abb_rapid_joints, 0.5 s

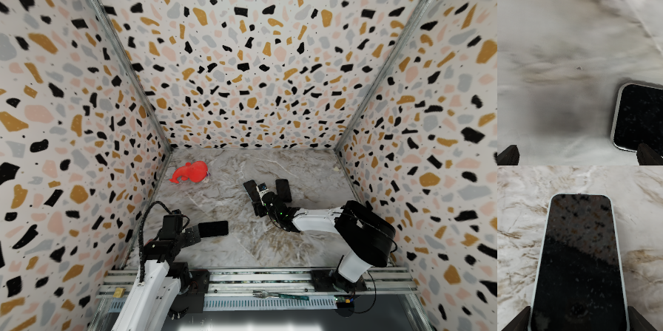R joints 48 102 44 17 16 16, 327 -11 56, 69 37 -62, 44 -90 -4, 74. L joints 1 36 20 -48 -5 -15, 163 323 52, 44 9 -89, 28 -96 4, 93. Camera -54 61 794, 64 -2 -77, -1 -100 1
T_ROB_R: MoveAbsJ [47.6,102.0,44.4,17.5,15.5,15.6], vmax, fine, tool0;
T_ROB_R: g_MoveTo 74.2;
T_ROB_L: MoveAbsJ [0.9,35.6,19.6,-47.8,-5.0,-14.7], vmax, fine, tool0;
T_ROB_L: g_MoveTo 93.5;

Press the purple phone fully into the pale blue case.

T_ROB_R: MoveAbsJ [51.7,110.9,55.2,6.1,39.1,35.8], vmax, fine, tool0;
T_ROB_R: g_MoveTo 56.4;
T_ROB_L: MoveAbsJ [25.2,36.5,22.1,-53.0,-7.0,-16.7], vmax, fine, tool0;
T_ROB_L: g_MoveTo 93.7;
